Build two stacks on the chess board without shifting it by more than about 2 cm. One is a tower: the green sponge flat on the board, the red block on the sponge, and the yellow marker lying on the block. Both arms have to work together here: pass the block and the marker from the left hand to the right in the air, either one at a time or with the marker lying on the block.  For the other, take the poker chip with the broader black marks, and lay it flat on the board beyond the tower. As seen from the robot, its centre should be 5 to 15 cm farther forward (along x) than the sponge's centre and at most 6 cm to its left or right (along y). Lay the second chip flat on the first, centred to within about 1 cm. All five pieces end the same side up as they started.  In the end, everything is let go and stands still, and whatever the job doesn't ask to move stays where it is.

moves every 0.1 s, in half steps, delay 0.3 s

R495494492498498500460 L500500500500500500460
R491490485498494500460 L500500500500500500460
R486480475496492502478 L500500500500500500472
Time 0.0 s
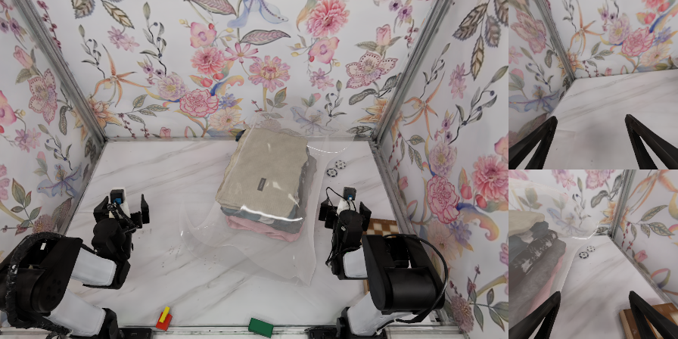C551 R569697378524527593597493477097 L400686372477510597596519521096

R484476469496488502500 L500500500500500500493
R479480465492486503500
R479490463488486501500
R477500462484486501500
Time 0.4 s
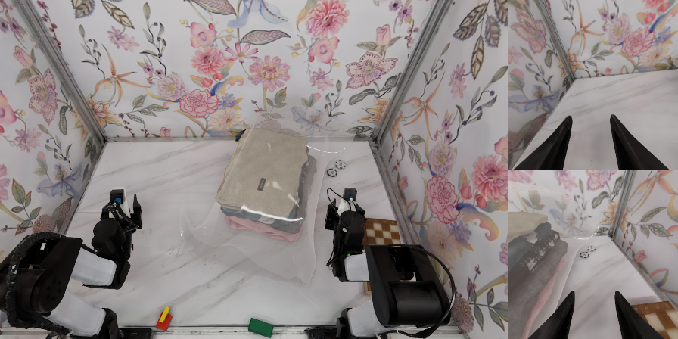C551 R568694375522527594598494479057 L400686372477510597596519521053

R479504461482486501500
R479508461482486499500
R477510462482484499500
R475510464482484499500
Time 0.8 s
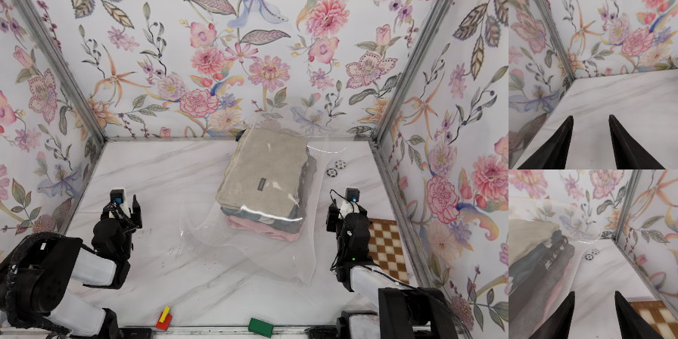C551 R566688371516526595599495485057 L400686372477510597596519521051

R475508464482484499500
R473504464482484499500
R471498464484482499500
R469492466484482499500
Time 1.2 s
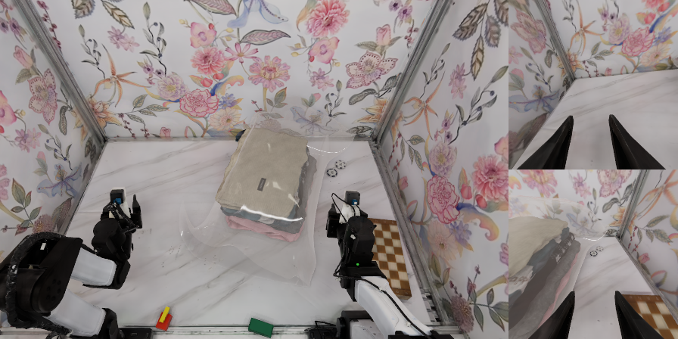C551 R563686365510531595599495491057 L400686372477510597596519521051

R467484466486480499500
R465482465484480499500
R465484463484480499500
R463488459482478499500
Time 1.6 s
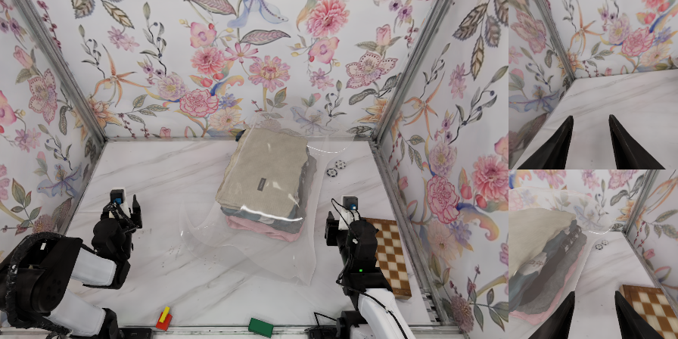C551 R560686359503537593600495499057 L400686372477510597596519521051

R460492455480476500500
R458494451478474498500
R454492449478474498500
R448498444474470496500
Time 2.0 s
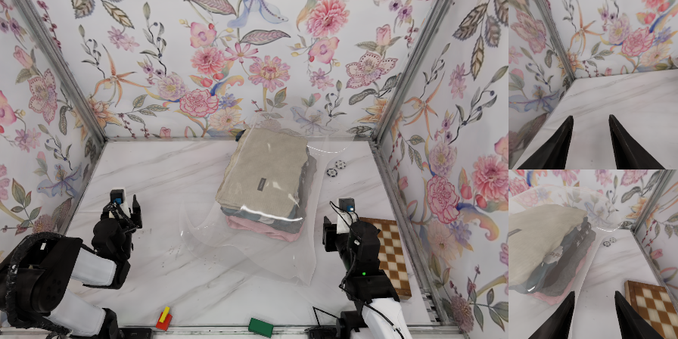C551 R555683354494542591600496508057 L400686372477510597596519521051

R445502440471468494500
R441508434467466490500
R439512430465464489500
R438520428463464487500
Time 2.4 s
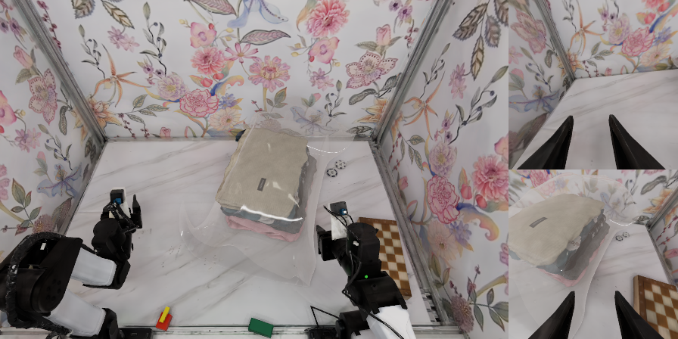C551 R548682347483551584597496522057 L400686372477510597596519521051

R445528432463468485500
R449532432462470481500
R451530434466472480500
R455526435470472480500
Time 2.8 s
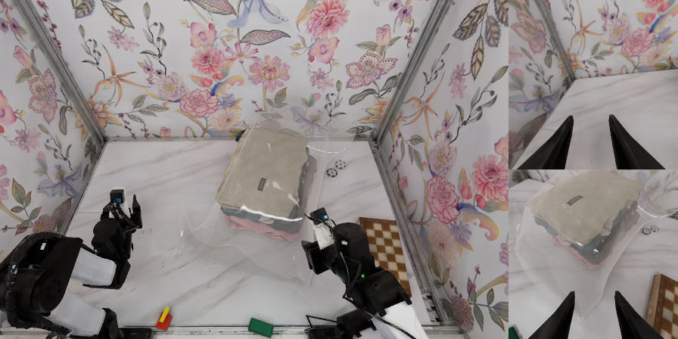C551 R536684337468565569590497544057 L400686372477510597596519521051

R459524437472472480500
R461524435476472480500
R461524435478470480500
R477512456487482485500
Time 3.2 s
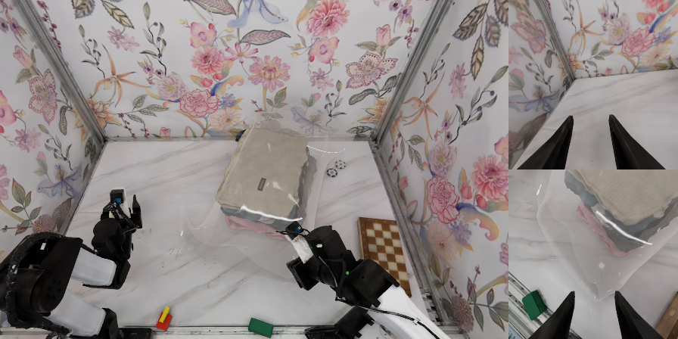C551 R526691325463580547578498563057 L400686372477510597596519521051

R479512457489482487500
R474512452489478487500
R477508460491480489500
R474514454491476487500
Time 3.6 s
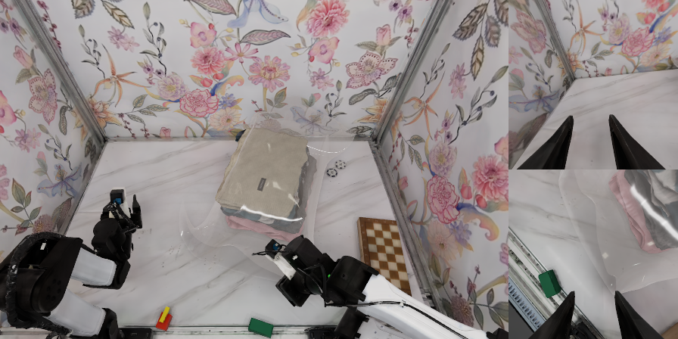C551 R520696315465589530565499576057 L400686372477510597596519521051

R474516448491474487500
R476510454493478490500
R477508458495480492500
R479506463496482494500
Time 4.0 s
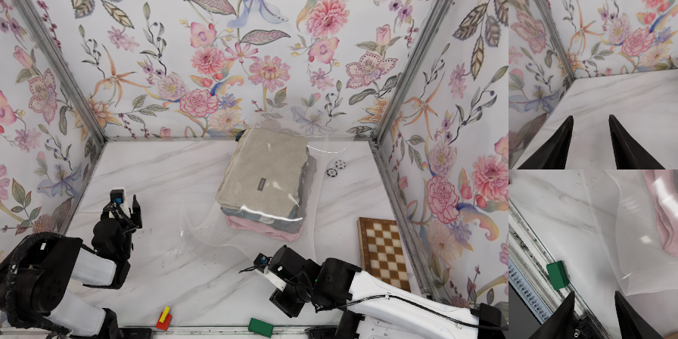C551 R516701307469593520553499585057 L400686372477510597596519521051

R479508461496482494500
R478506468496484496500
R482500479498490498500
R485498483498492500500
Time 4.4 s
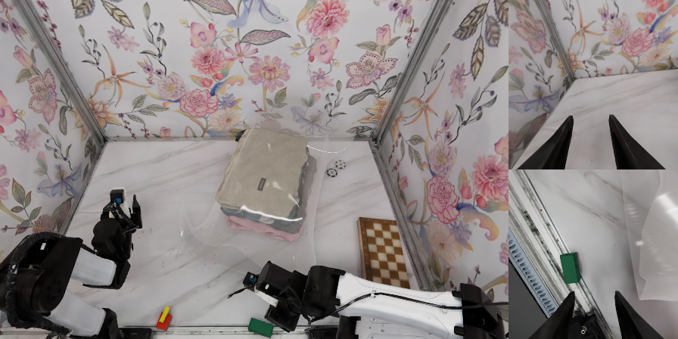C551 R513705299473596512540499592057 L400686372477510597596519521051

R485496483498494500500
R485498483498494500500
R485500483498494498500
R485498483498494500500
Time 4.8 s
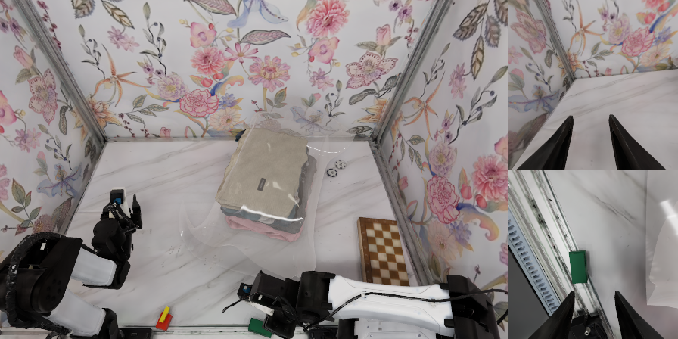C551 R512707296475596510533499594057 L400686372477510597596519521051

R485498483498492500500
R487494487
R489494493
R492492495
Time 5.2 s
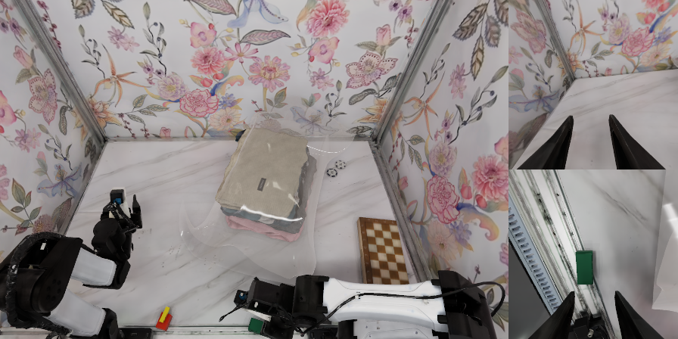C551 R511708293477597508529499596057 L400686372477510597596519521051

R492492497
R494492496
R494492496
R494492498
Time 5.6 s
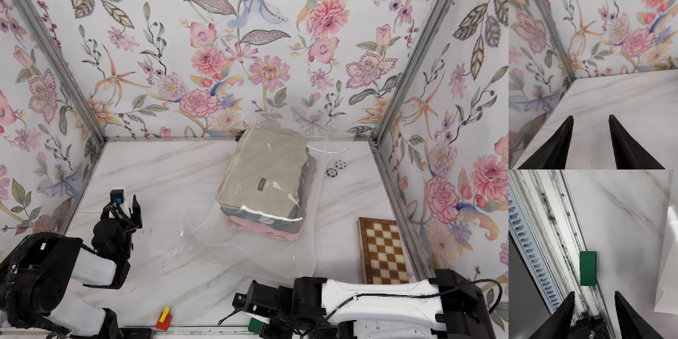C551 R510708292476597507527500596057 L400686372477510597596519521051

R496492498
hold
hold
R504502500
R504502500
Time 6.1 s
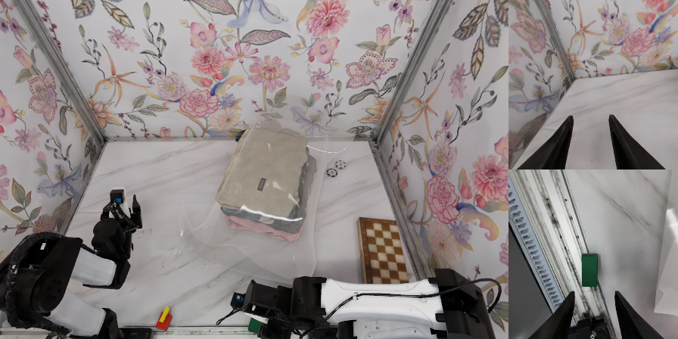C551 R509707292475597507527500596057 L400686372477510597596519521051

hold
hold
hold
hold
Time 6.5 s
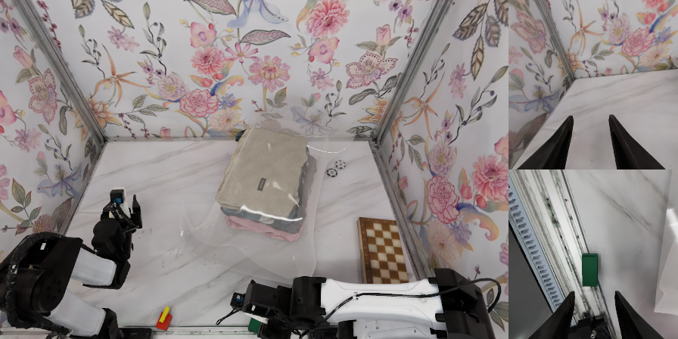C551 R509707292476597507528500596057 L400686372477510597596519521051

hold
R490508499
R480516498
R470530496500502500500
R464532499
R466528501502504506500
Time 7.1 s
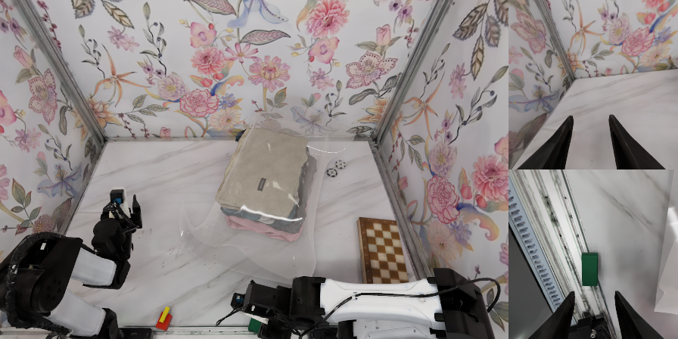C551 R509708292477597506527500596057 L400686372477510597596519521051

R474528502503504508500
R484528501503502508500
R494532502
R500532502
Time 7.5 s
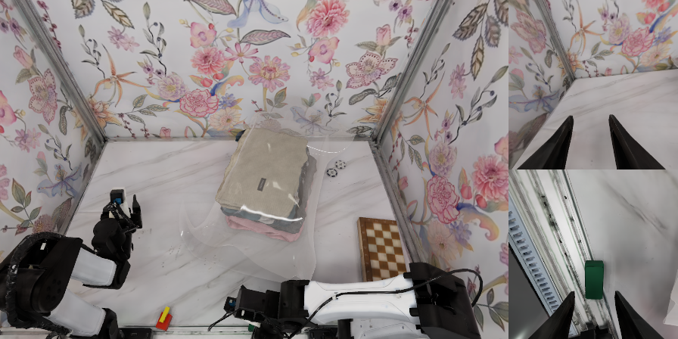C551 R505712291479598506528501596057 L400686372477510597596519521051

R500526504
R500524504
R502524504
R504528504
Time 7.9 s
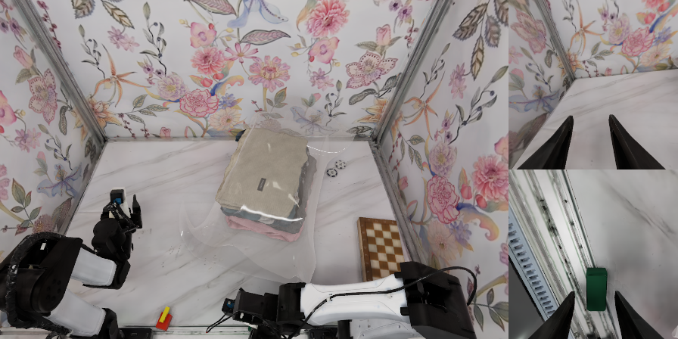C551 R503715291476597506528501596057 L400686372477510597596519521051

R506526504
R506520504
R504514504
R504512504
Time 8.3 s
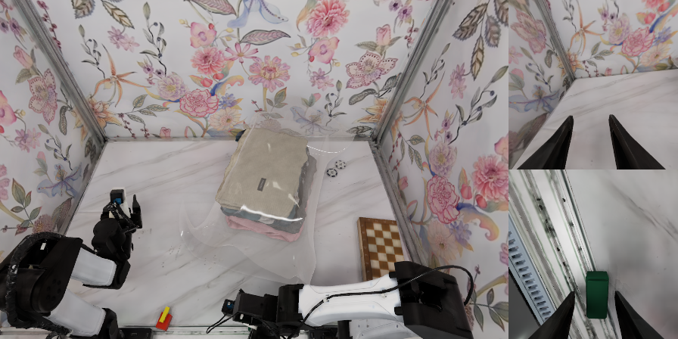C551 R503718291476597506528501596057 L400686372477510597596519521051

R508512503
R508512503
R508510503
R504506504502502498461
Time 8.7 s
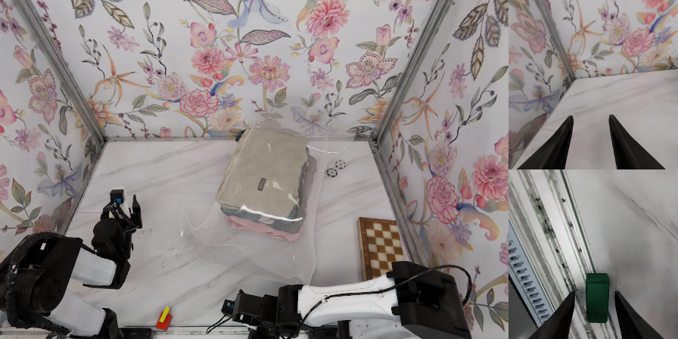C551 R503718291475597506528501596057 L400686372477510597596519521051

R500502504502502500461
R500502502500502500479
hold
hold
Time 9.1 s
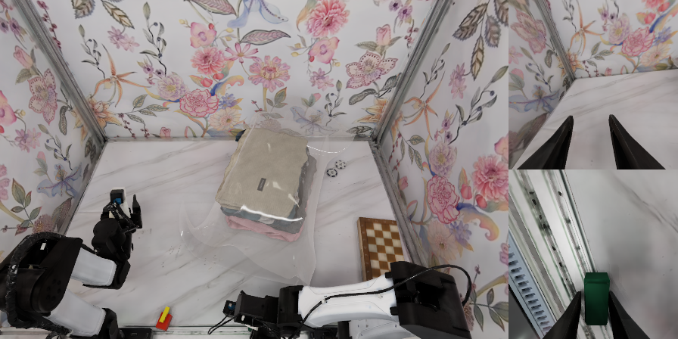C551 R504720291476597506528501596030 L400686372477510597596519521051

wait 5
R500484500 L502502498496502498500
R500468500 L504506496494502498500
R511442511 L509508491488504497500
R518418523502502504500 L511508489486504495500
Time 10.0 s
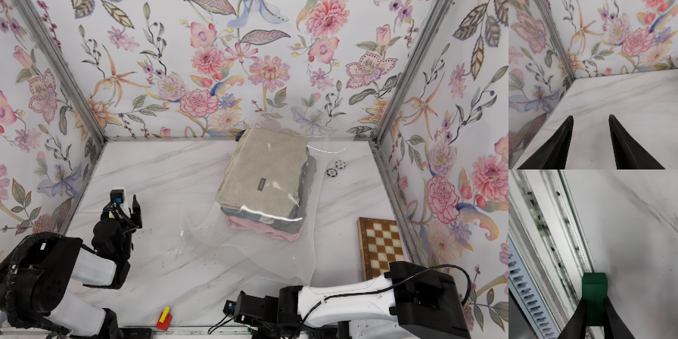C551 R503720291476597506529501596021 L400686372477510597596519521051

R516430521 L509508491488504495500
R532450528502498504500 L511514491486504495500
R549470538500498502500 L516522493481506493500
R560474550500502504500 L519518491479508494500
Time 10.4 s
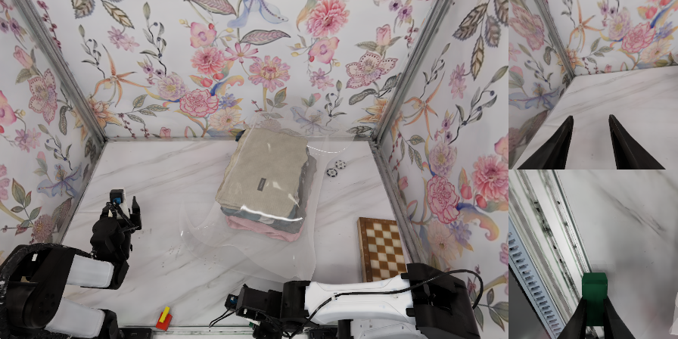C551 R505713293474596508531501595021 L400686371477514596596519520051

R563478543500500504500 L521512490479508494500
R567484531498502500500 L521514492479510494500
R566488527496506498500 L523516492477510492500
R568490523496512496500 L523520490475510492500
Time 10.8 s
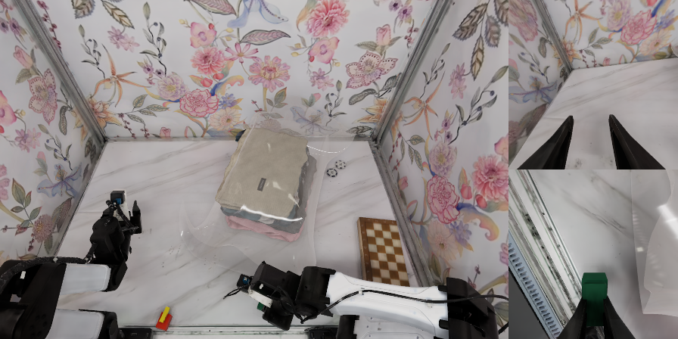C551 R511707302470595513538500592021 L401689369478523595597519518051

R568492519496514496500 L525518490475510492500
R567492515494518496500 L525516488475512494500
R565494513492520497500 L525518486473512494500
R563494511492522497500 L527518484471512494500
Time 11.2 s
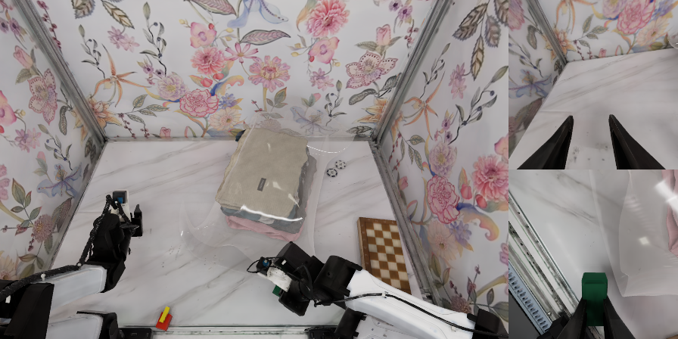C551 R521704310471594517549499587021 L403691367482533592598518513051

R559492510492522497500 L529518482471510492500
R555490510492522499500 L531518480469510492500
R553486512494524498500 L530520476469510494500
R551482514494524500500 L530520472467512494500
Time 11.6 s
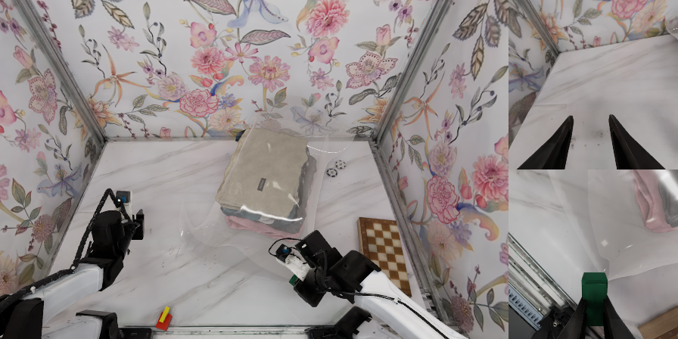C551 R532703315477595521564499577021 L405694365486545588598517507051

R549478516496526500500 L532522470465512495500
R550476520496526502500 L533520465464512495500
R548474522498526502500 L535522461464510495500
R552478522496528502500 L537524455460510495500
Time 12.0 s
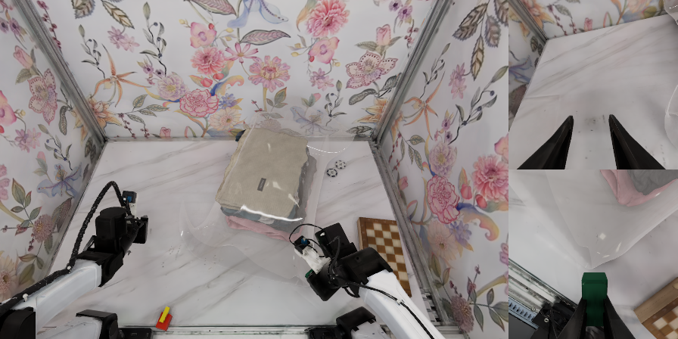C551 R543704318484596521578499563021 L409698361490559581599516500051

R552480524496528502500 L538526449458510497500
R556480526496528502500 L542528443456510497500
R558480528498528502500 L543534435454508497500
R561480532500528502500 L544540422450506500500
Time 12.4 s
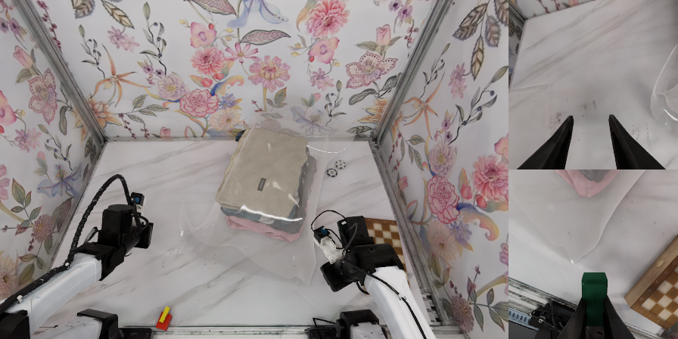C551 R553702322490597522589499545021 L414701356495572569599514492051

R563480535502526502500 L546540416450506500500
R547480533504518502500 L535528433460502501500
R551482534506514502500 L531522429462500501500
R557484536508516501500 L532520425460498503500
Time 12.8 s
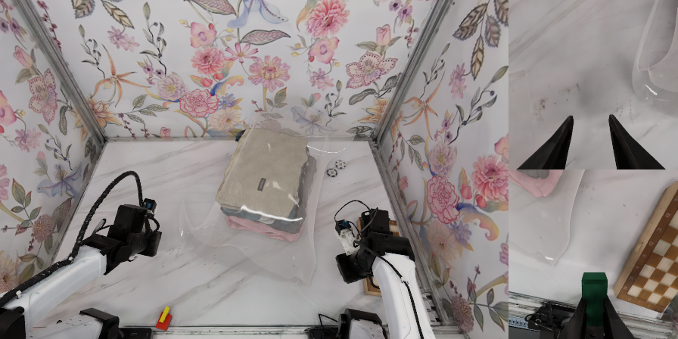C551 R564702324495598519597500524021 L421706348499585553598512483051

R557484536508516499500 L533516427464498503500
R563488539510512499500 L532514419460498503500
R569492541512508499500 L527512412458496503500
R569494539512506501500 L526506416460496503500
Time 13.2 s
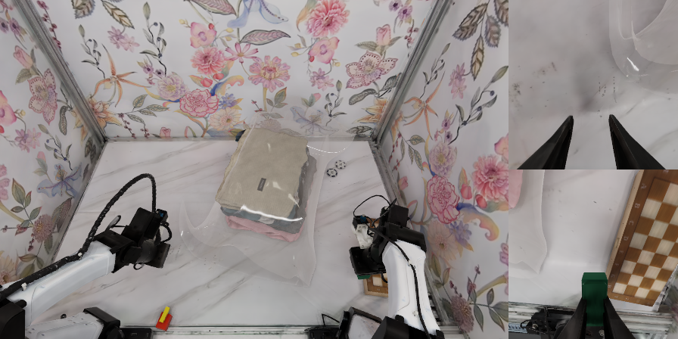C551 R574702327497598517600501510021 L428710338500593536597509477051

R573496543514502501500 L521502408460496505500
R574498547516498501500 L517496402458496505500
R576498546516498499500 L515494403460496505500
R559504542516496499500 L510488399458496507500
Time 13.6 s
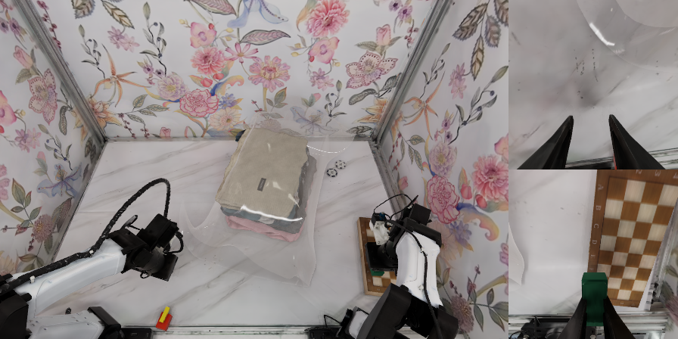C551 R585704330499598518600501500021 L433712327499598520596506474051

R541508535514492499500 L505484401460494507500
R526508530514492499500 L503480408462494507500
R520508527512492501500 L498482420466494507500
R512504521510494501500 L495484440474494506500
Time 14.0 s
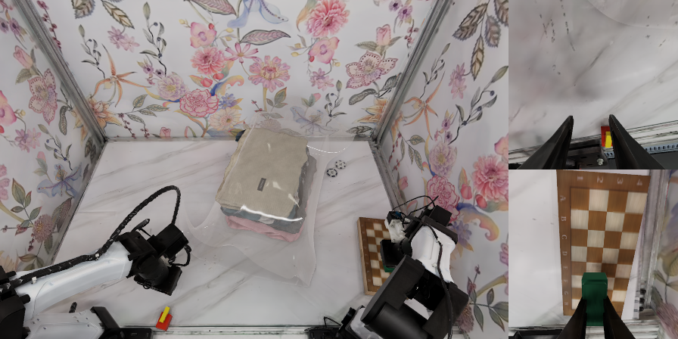C551 R595707334500598520600501496021 L437712315498600504596503472051

R503506516508494501500 L492484448478494506500
R499506512506494504500 L493482454480496505500
R495508510504494504500 L495482456482498505500
R492510507504494506500 L495482460484498505500
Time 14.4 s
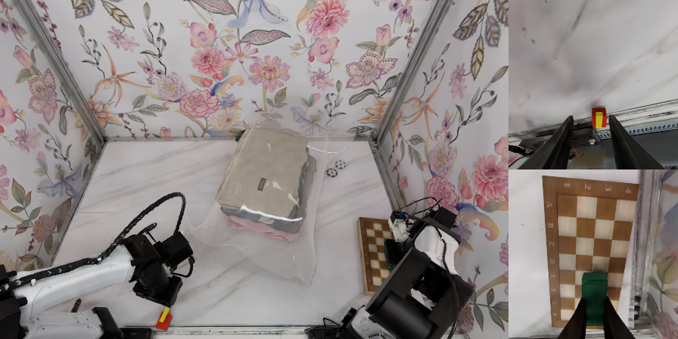C551 R599709336501597523600500497021 L439710306497600492596501472051

R490510505504496506500 L495482462484498505500
R490508505504496506500 L493482464484496505500
R492508507504496506500 L493482464486498505500
R492508507504496506500 L491484465486498505500
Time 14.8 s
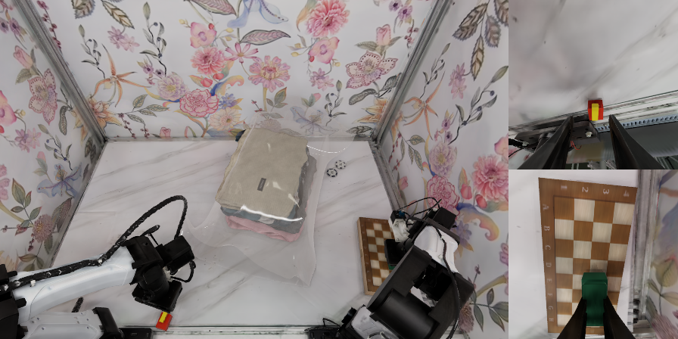C551 R600710337502597524600499497021 L439710302496599487596500472051

R492506507502496506500 L492484471488498505500
R492504505502496506500 L490484479490498505500
R492502505502496506500 L491486483492498505500
R492500505504496504500 L491486485492498505500
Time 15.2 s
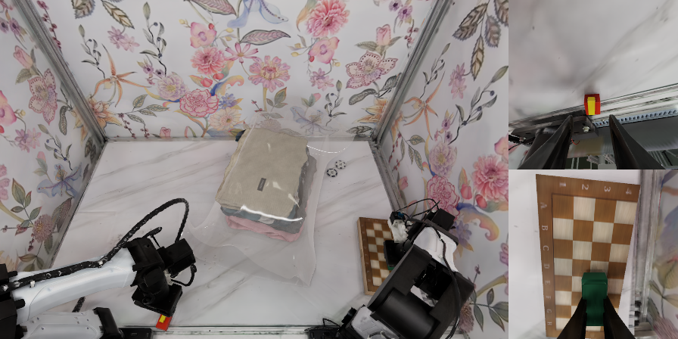C551 R600712337502597524600499497021 L440709299496598483596500472051

R492500505504496506500 L491486485494498504500
R492500505502496504500 L491486485494498504500
R494498502 L491488487494498504500
R496500502 L491492491
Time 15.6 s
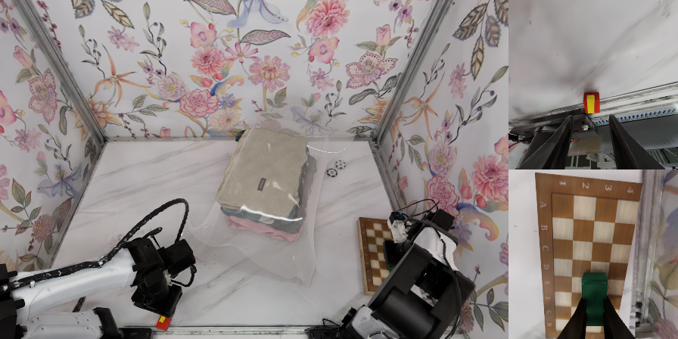C551 R600712337501597524600500497021 L440709298495598482596500473051

L494496494
L498500496
hold
hold
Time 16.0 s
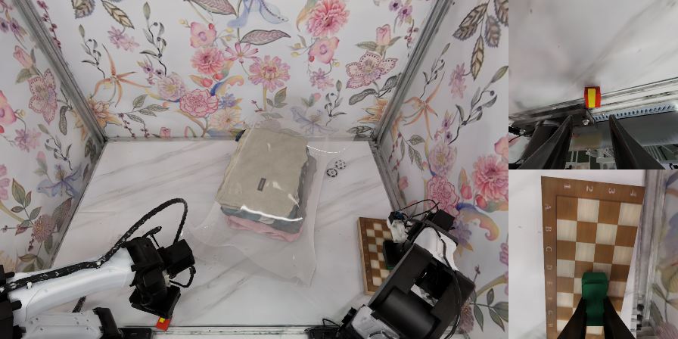C551 R599712337499597525600501499021 L439707297494598480596501474051

hold
R500498498500500500529
R500498498500500500529
R500498500500500500517
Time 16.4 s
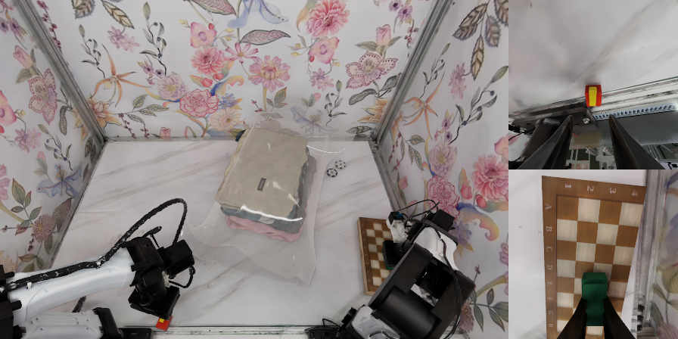C551 R599712337499597525600501499021 L438707296493598479597501474051

hold
hold
hold
R502478500
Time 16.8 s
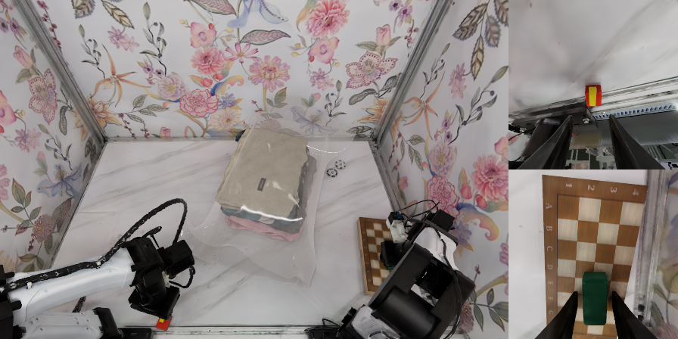C551 R599712337499597525600501499049 L438707296493598479597501474051

R502460498
R502434504502498500500
R499414510506496498500
R489432537510488499505
R478458558510480501505
R472486558508478503500
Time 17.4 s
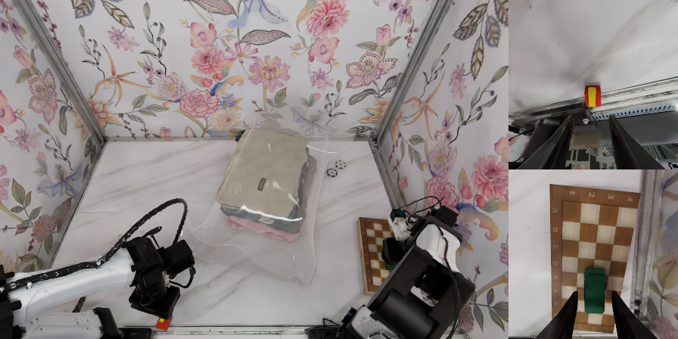C551 R599707338499597525600502499049 L439707296494598479597501474051

R473502568510476505500
R480508576512476503500
R483506596518474501500
R490500583518480499500
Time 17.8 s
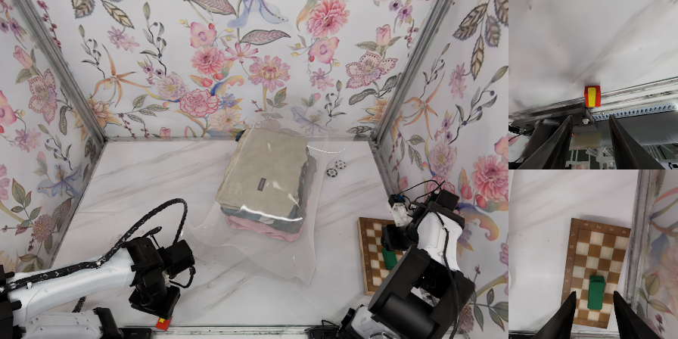C551 R597700345496596529600502508053 L439707296494598479597501474051

R490498585522480498500
R489498589522478500500
R484500604524474502500
R488500585520478500500
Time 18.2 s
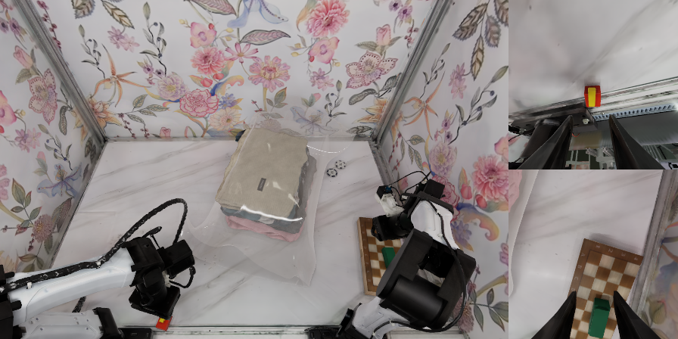C551 R593703355490594532598504520053 L439707296494598479597501474051

R486498585522480502500
R485498589524480504500
R482500604527476506500
R484500585522480504500
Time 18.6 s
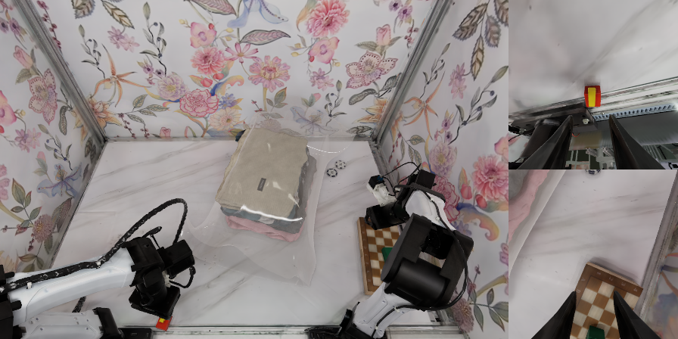C551 R591704367484592537595504531053 L439707296494598479597501474051

R482498586522482504500
R481494590525482506500
R476496604527478508500
R480498584523482506500
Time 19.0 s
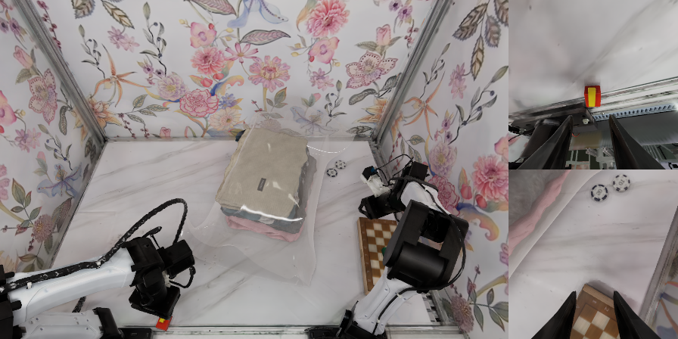C551 R589706379478588542592504540053 L439707296494598479597501474051

R478502582523484508500
R474504584523484510500
R471506600527482512500
R474504580523486508500
